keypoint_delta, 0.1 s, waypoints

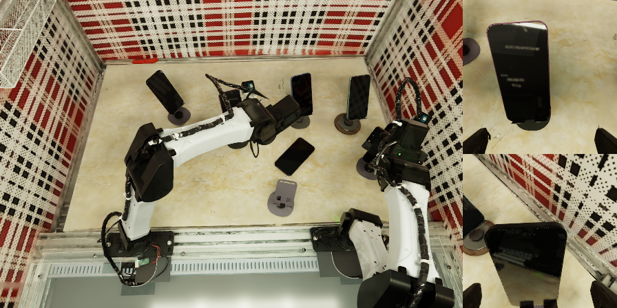R 450 662 376, 50 61 61, 77 0 -64, 94. L 37 660 470, -18 69 70, 97 2 23, 93. Camera 829, -1 88 47, 100 2 0

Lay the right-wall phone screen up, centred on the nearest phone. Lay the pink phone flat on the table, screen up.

R500501499498499501500499503 L480517528481489517478488492
